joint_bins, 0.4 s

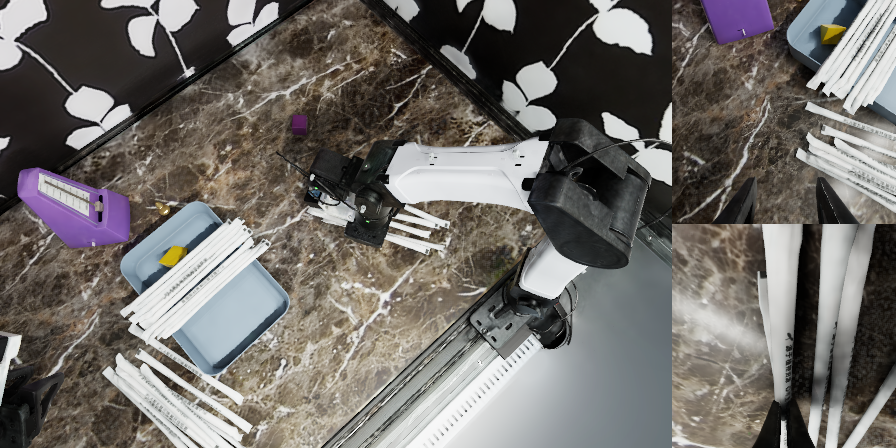R joints 24 101 60 -49 1 -6, 269 -183 20, -1 0 -100, 49 -87 0, 6. L joints 20 102 83 -58 32 67, 384 345 141, 34 -45 -82, -78 -62 1, 43. Camera 138 13 781, 22 -20 -96, -65 -76 0

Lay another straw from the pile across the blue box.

136 108 156 86 138 111 14 128 128 128 128 128 128 120
